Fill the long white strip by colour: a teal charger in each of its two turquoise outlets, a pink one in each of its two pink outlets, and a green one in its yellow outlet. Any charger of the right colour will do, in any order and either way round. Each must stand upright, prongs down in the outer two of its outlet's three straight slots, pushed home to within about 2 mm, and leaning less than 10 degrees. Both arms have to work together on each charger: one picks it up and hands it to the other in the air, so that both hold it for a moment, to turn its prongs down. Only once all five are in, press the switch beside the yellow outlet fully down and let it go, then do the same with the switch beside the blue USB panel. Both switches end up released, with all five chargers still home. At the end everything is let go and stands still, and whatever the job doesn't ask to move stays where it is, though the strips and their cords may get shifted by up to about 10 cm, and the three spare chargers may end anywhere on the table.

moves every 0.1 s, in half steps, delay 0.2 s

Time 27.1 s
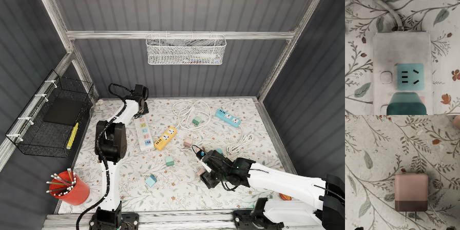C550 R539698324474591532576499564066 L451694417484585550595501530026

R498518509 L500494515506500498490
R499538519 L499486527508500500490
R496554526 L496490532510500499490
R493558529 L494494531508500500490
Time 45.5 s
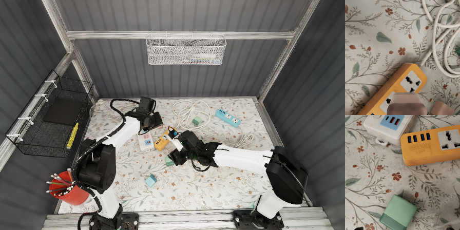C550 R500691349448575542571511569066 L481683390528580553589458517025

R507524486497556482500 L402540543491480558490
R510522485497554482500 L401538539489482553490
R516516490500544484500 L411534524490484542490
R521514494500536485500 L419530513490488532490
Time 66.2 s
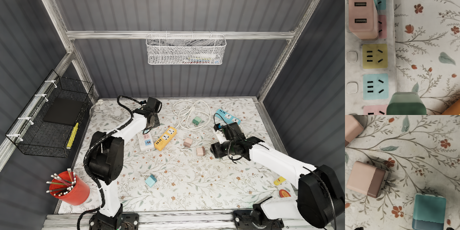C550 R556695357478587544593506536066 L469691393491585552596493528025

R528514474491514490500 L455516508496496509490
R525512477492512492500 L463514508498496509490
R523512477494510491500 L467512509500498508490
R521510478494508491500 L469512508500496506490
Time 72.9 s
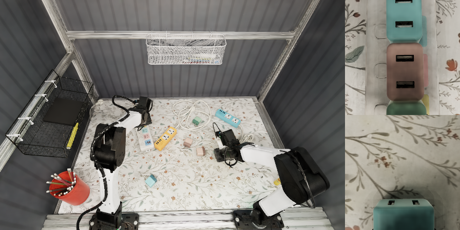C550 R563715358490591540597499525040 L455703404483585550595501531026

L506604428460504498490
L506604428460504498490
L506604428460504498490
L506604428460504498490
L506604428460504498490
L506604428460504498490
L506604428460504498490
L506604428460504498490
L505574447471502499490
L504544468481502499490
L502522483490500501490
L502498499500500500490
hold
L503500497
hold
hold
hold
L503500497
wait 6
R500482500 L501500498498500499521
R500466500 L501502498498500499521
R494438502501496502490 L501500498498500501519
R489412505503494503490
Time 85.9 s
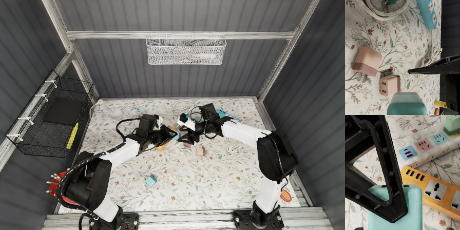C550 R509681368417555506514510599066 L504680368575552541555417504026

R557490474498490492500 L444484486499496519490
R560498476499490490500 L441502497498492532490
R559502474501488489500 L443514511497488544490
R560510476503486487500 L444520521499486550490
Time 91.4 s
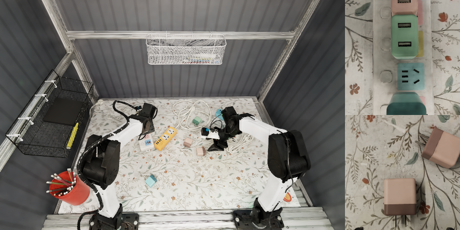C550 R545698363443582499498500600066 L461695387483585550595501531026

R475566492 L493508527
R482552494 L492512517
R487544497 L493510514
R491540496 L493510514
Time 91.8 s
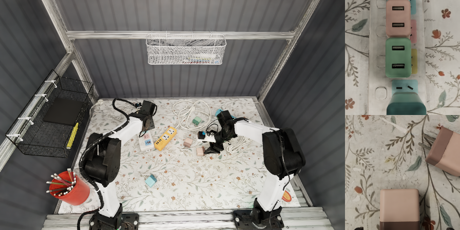C550 R541705363443582498497500600066 L460694392483583553595499531026

R494540493 L493510512501500498490
R496538491 L494512510
R495538489495498497500 L496514507498502499490
R495538489495498497500 L496512507
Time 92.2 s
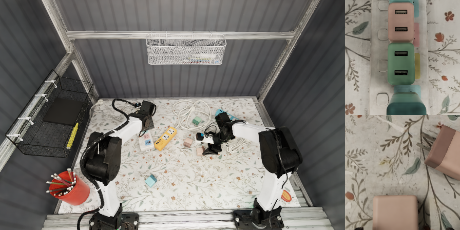C550 R540709364442582499497499600066 L459695393483583554595499532026

R496538486495498497500 L496512507
R498532486495500497500 L498508507
R498524486495500497500 L500506506
R498520486495500497500 L502504506
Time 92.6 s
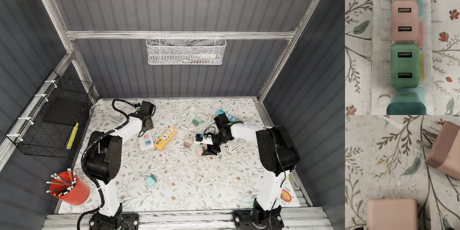C550 R540712364442581499497498600066 L458697393482583553595500532026

R498520486493500496500 L502504506
R500520485493500496500 L502504506
R500520485493500496500 L502504506
R501518487495500497500 L501504504
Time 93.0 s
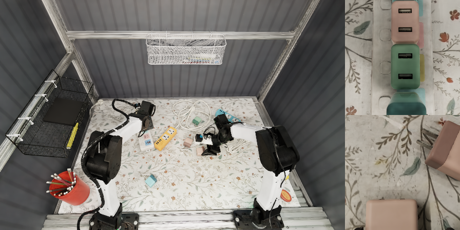C550 R539712364442581500497498600066 L458697393483583553595500532026

R502512491
R503506495
hold
hold
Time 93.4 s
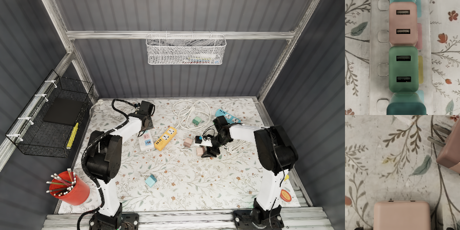C550 R539714362443582497496501600066 L458697394484583553595498531026

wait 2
L498502499
L496502499
L496502499
L498502499
hold
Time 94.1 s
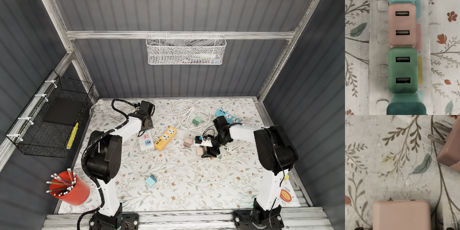C550 R539714362443582497497501600066 L458697394484583553595498531026

hold
hold
L501502498
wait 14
R500500500500500500460 L499512498496498501490
R500500500500500500460 L499520496495498503490
R500500500500500500460 L499528496493498504490
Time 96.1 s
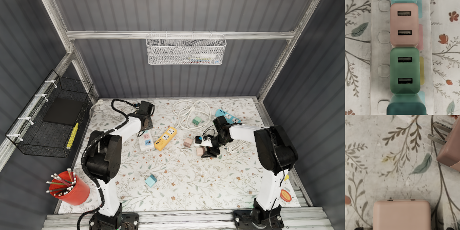C550 R539714362443582497497501600057 L458697394484583553595498531026

R500500500500500500462 L497532497493498504490
R501500502500500500462 L496542486486500502490
R501500502500500500462 L497552474482500501490
L499548471482500501490
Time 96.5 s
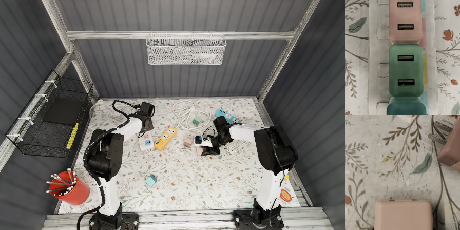C550 R539714362443582497497501600040 L458701394483584551595500531026

L500558463477502500490
L501568456473502499490
L500576452471502499490
L499580449469502500490
L500584444467502500490
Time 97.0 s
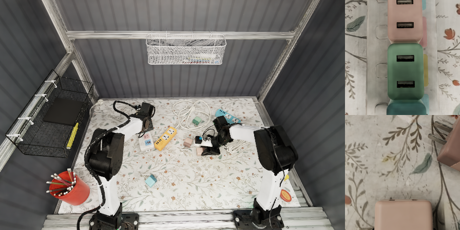C550 R539714362443582497497501600040 L458702394483584551595500531026

L499588442465502499490
L500594438463504500490
L500598436461504500490
L501596434460504498490
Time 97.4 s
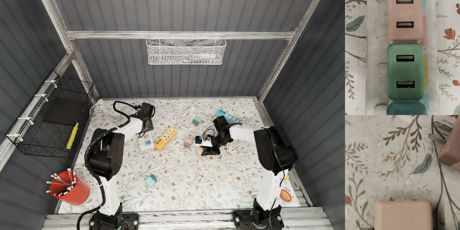C550 R539714362443582497497501600040 L458702394483585551595500531026

L502592435460502498490
L502592435462502498490
L502592435461504500490
L502592435461504500490
L500592436461504500490
L500592436463502500490
L500590436463502500490
L500592436461502500490
L500592436461502500490
L500566452471502499490
L501538471484502500490
L500518485492500500490
L499498498498500501490
L501500496
L501502496
L501502496
L501502496
L501502496
L503502495
L501502496
L501502496
L501502496
L501502496
L501502496
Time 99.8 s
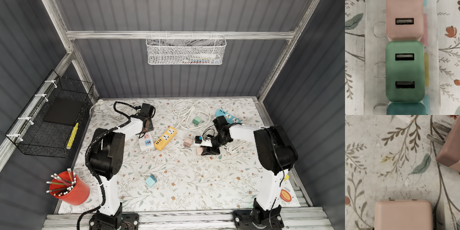C550 R539714362443582498497501600040 L458703394483585550595500531026

L501502496
hold
hold
R499494498 L501502498500500500521
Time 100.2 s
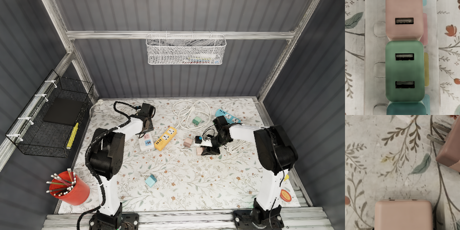C550 R539714362443582498497501600040 L458703394483585550595500531026

R499490498 L500500500500500500521
R500476500 L500500500500500500519
R500460500 L500496506
R498446499 L502484501
R495434497501502502490 L503472495
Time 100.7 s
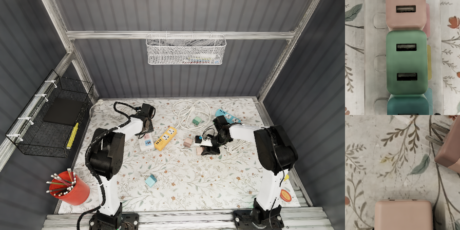C550 R539714363443582497497501600040 L458704392484587547595501530045

R487428497500502506490 L509450481
R480426495501504510490 L515426469505500497500
R467434494498504515490 L525412460509502487500
R458436490495504522490 L530410459511504479500
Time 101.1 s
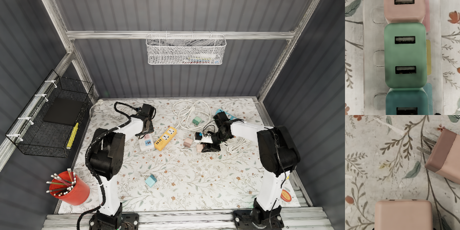C550 R539707364443582498497500600040 L459704390484587546595502530046

R447438493495506526490 L540430454508508467500
R441438495496508530490 L548454448501512458500
R435436498499508533490 L557466448500514452500
R433432503501508535490 L561464449501516448500
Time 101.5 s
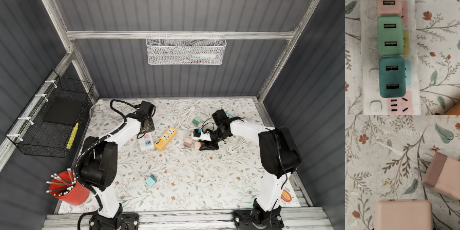C550 R534703364438579497499503600040 L464692385495587550596490527046

R433432505500510537490 L564458454504516445500
R433436503500510537490 L566450460508516444500
R434436501500508537490 L567446464509516442500
R435438498499508535490 L567444466511514441500
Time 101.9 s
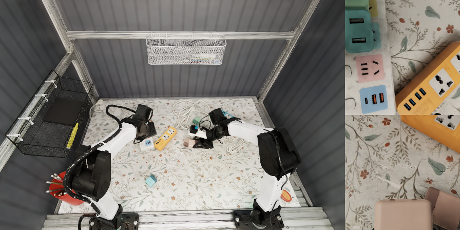C550 R526698365429570499504504600040 L472690376518587545593470521046

R435436498500508537490 L566444466511514441500
R436434500500508537490 L566442466511514441500
R440434501499506535490 L563440471512514443500
R447436502500506533490 L556442477513514449500
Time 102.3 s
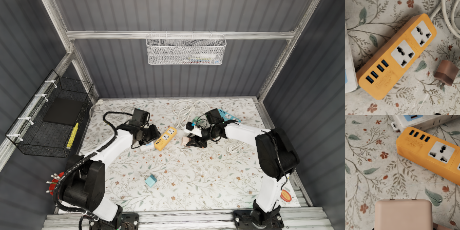C550 R517694366420561502508507599040 L481686369542580543583447516046

R454442500502504531490 L549444481515512455500
R468454496502502522490 L535450491514508467500
R474456495503502520490 L529452492513508472500
R476460496503502518490 L526454495514506474500
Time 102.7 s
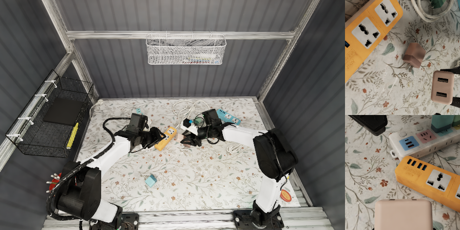C550 R510689367414551505511510599040 L488683364560569540571430513046

R478462494503500518490 L523458492514506476500
R477462492503500518490 L522460490513506478500
R479464491502498516490 L521458492515506477500
R479468491502498516490 L521458492515506479500
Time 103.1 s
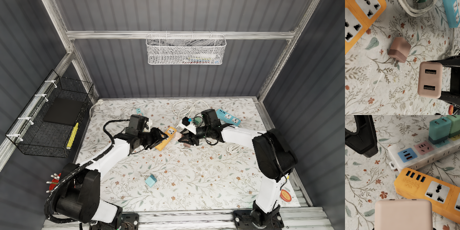C550 R507687368412547506513511599040 L491681362567563540564424512046

R479468491504498515490 L520460491513506480500
R483474492504498514490 L517462493514506484500
R489478490503498510490 L515464496513504486500
R493482489502498508490 L512468497514504490500
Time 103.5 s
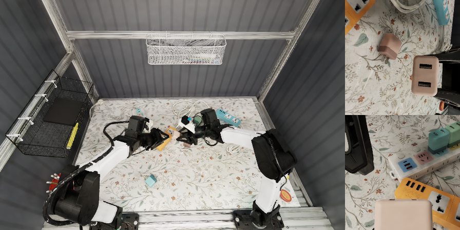C550 R505684368410543507513511599040 L492679361572558539559420511046

R495484489502498508490 L510470497513504493500
R495484489504498507490 L507472496513504493500
R495484489504496507490 L507472496513504493500
R496484491503496505490 L506476498511502495500
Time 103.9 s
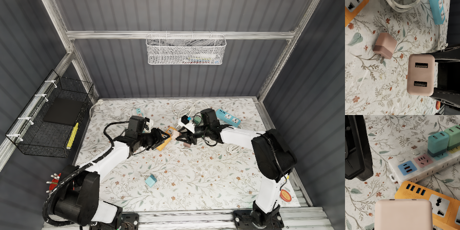C550 R505684368409542508514511598040 L493678361573556539557418510046

R495480495503498505490 L504482501507502496500
R497484497 L502492501
R499486498
R500492500
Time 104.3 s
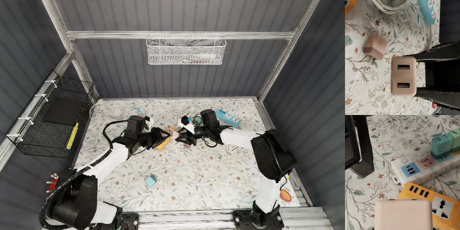C550 R504684367409540507512512599040 L494675361575552541555416505046

hold
hold
hold
hold
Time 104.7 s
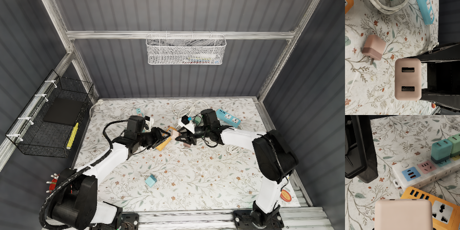C550 R504682367408539507512510599040 L494674361576551541554416504046

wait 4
L515510510
L526518520500500500500
L531520523
L528518528
L525506531506496500500
L525498533508496500500
L523496533508498500500
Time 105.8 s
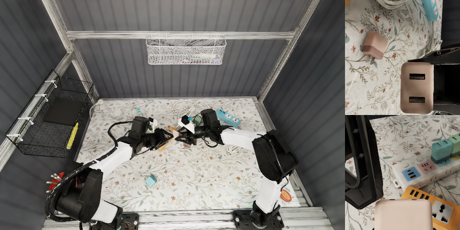C550 R504682367408539507512510599040 L498679362576552538555416506046

L521494534508498500500
L519494532508496500500
L520496530508496500500
L520496528508498500500
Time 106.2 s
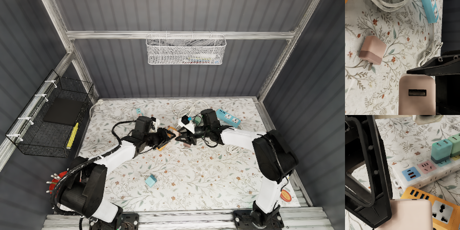C550 R504682367408539507512511599040 L501680364576552539555416505046

L515494527506498500500
L511492524506498500500
L508490521506498500500
L507492517506498500500
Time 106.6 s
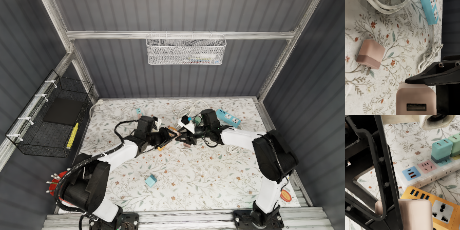C550 R504682367408539507512511599040 L503681365576552539555416504046

L507492517
L507494517
L506494515
L504496509
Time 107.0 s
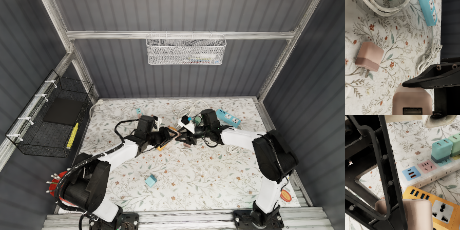C550 R504682367408539507512511599040 L503681366576551540555416504046

L501498504
hold
L500500500500500500460
L500500500500500500460
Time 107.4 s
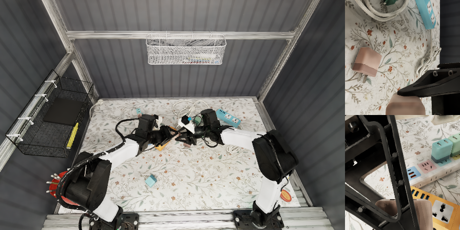C550 R504682367408539507512511599040 L504680368576551541555416503046

L500500500500500500475
L502500499499500498475
L502500499499500498475
hold
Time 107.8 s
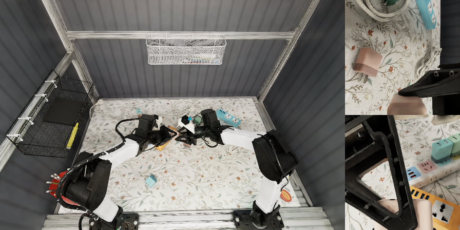C550 R504682367408539507512511599040 L503680368575551542555416503026

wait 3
R500500500500500500527
R500500500500500500527
R500500500500500500525
L499502496
L497504497
L497504497
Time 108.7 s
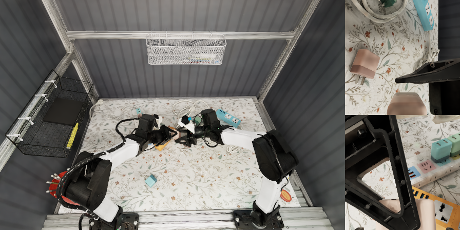C550 R504682367408539507512511599066 L504679368576550542554416503025

L497504497
R502500499 L497504497
R504500499 L497504497
R508498498 L497504497
R512496499 L497504497
R520492497 L497504497
R523488494 L497504497
R531484492 L498504499
R534478489 L499502498
R535476484502498501500
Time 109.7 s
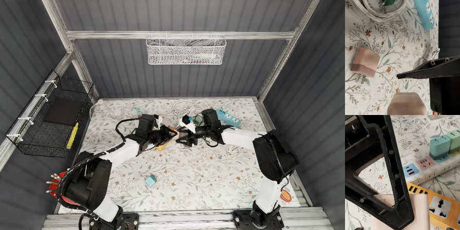C550 R506682367409540508513512598066 L504680368576550542554416503025

R535476483
R536478480500498500500 L485492491
R538478480500498500500 L473484484
R539480477498500499500 L460480482501496510490
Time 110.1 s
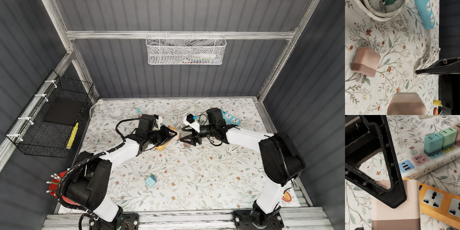C550 R511680368409541510516511598066 L504680368576550541554416503025

R539482475498500499500 L447474487503492518490
R539482475498502499500 L448486497504488532490
R541484475497502497500 L448500508503484543490
R543484476497504497500 L451508517503482549490
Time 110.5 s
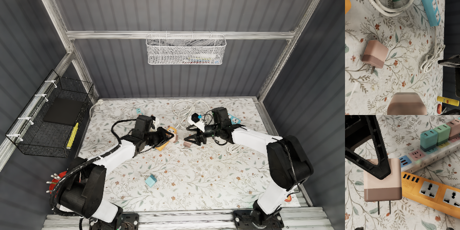C550 R516678367410542512519511598066 L499679364573555541558419505025

R544484478497506495500 L449508520504480553490
R544488478497506495500 L449512520502480555490
R542490480498506494500 L449516518503478557490
R544492480498508492500 L447520518501478558490
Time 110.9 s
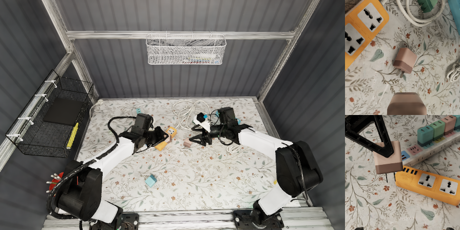C550 R522675365411544515522512597066 L492681366556569546574434510025

R544494480498508492500 L444526517499476560490
R533496483498506494500 L443524517499476560490
R519500487 L441522518501476560490
R510506489 L439518518501476560490
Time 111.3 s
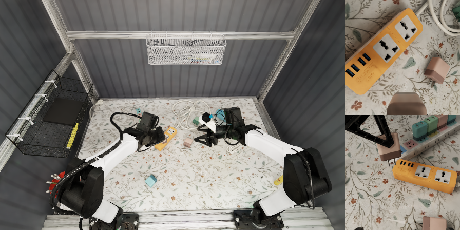C550 R528673363413546519527511596066 L487685367533581549588455516025

R508506492 L439516520503476559490
R506504492 L434514524503476557490
R506502492 L428514525504478553490
R505500495 L441506520504482540490
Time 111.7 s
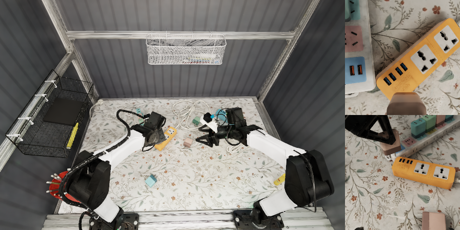C550 R529673363414547519528512595066 L480690369507587549595479524025

R503498497 L445502521505488528490
L451498525505492519490
L453500527504492515490
L455504526506492513490
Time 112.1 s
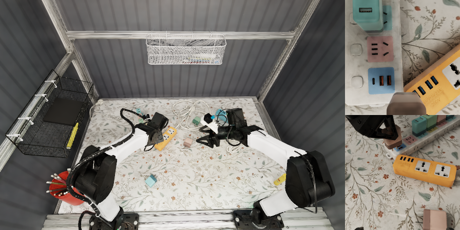C550 R530673362414548519528512595066 L474693370491587549596494528025

L463504524505494511490
L469502523504496509490
L470506518504494509490
L469508516503494510490
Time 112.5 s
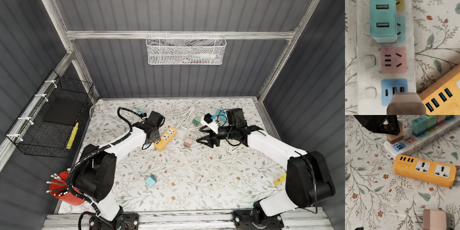C550 R530673362414548519528512595066 L469693373488586549596497529025

L471510516503494510490
L473510513502494508490
L476508511502494508490
L481506507502494508490
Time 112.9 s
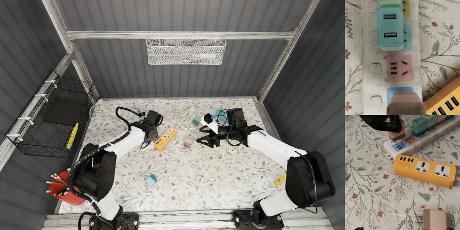C550 R530673362414548519528512595066 L467694375487586550596498529025

L485504506502494508490
L485504504502494508490
L485504504502494508490
L486504504502496506490
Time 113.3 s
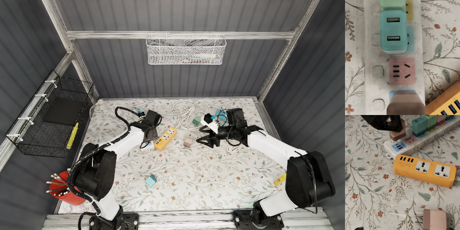C550 R530673362414548519528512595066 L466694375486586550596498529025

L488502503
L492500502
L496500501
hold
